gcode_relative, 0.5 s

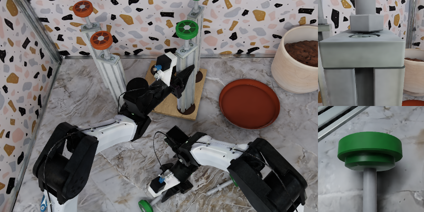R 171 58 20, -55 57 -61, 73 68 -2, 21. L 503 -15 253, 71 -69 15, -70 -72 0, 36. Camera 0 -10 853, 51 10 -85, 6 -100 -8

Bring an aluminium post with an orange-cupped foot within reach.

T1 G91 G1 X0.8 Y0.4 Z0.0 A0.0 B0.5 C0.0 S0.0
T2 G91 G1 X0.0 Y0.0 Z0.0 A0.0 B0.0 C0.0 S35.8
